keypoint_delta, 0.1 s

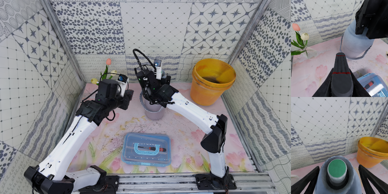R 72 513 575, 29 21 94, 96 -1 -29, 86. L -91 554 460, 33 57 75, 91 0 -41, 26. Camera 885, 0 77 63, 100 0 0

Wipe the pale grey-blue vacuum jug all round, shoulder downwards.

R500503513494498501503501500 L500500500488500505512500494
